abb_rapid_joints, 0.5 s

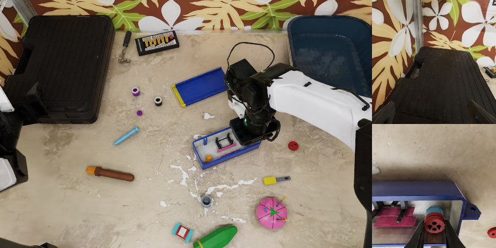R joints 31 119 88 -59 1 7, 332 -106 34, -2 -2 -100, 40 -91 1, 25. L joints 29 95 30 55 19 0, 403 467 150, 97 17 -17, 18 -98 5, 93. Camera 18 24 703, 47 5 -88, 3 -100 -4
T_ROB_R: MoveAbsJ [30.9,118.7,87.6,-59.0,0.7,7.4], vmax, fine, tool0;
T_ROB_R: g_MoveTo 25.3;
T_ROB_L: MoveAbsJ [29.3,94.5,30.1,55.1,18.8,0.0], vmax, fine, tool0;
T_ROB_L: g_MoveTo 92.8;

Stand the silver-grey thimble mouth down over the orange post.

T_ROB_R: MoveAbsJ [30.9,118.4,87.9,-59.6,0.7,7.4], vmax, fine, tool0;
T_ROB_R: g_MoveTo 40.3;
